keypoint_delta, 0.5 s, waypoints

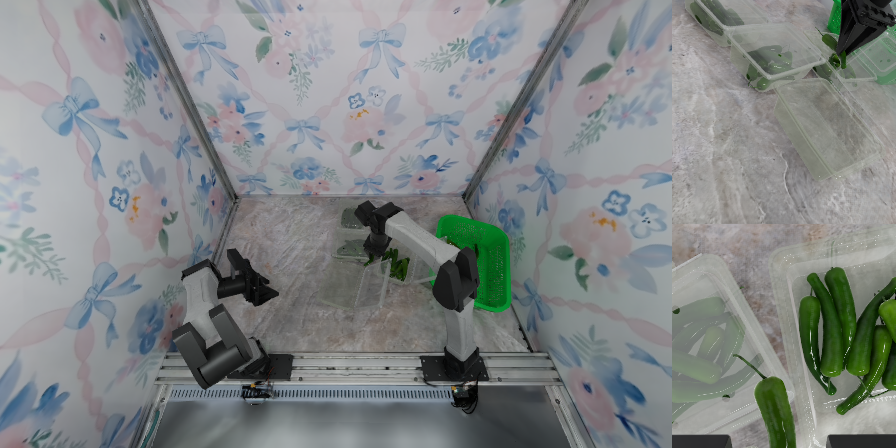R 128 777 456, 12 97 22, 84 2 -54, 12. L -219 758 331, 80 41 44, 59 -39 -71, 74. Camera 886, 0 78 62, 100 1 0

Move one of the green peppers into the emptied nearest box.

R396535428513499497505497501 L500500500503498497498501504
